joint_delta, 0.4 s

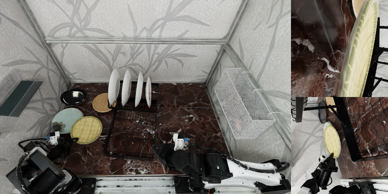R joints 84 34 43 -43 29 108, 104 -95 254, 56 67 -49, -32 -37 -87, 28. L joints 53 72 24 -37 63 0, 216 340 92, 74 -51 -45, 31 -33 89, 5. Camera -114 -41 887, 63 -2 -78, -1 -100 1

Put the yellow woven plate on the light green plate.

R500500500500500500501 L470296427749460044495
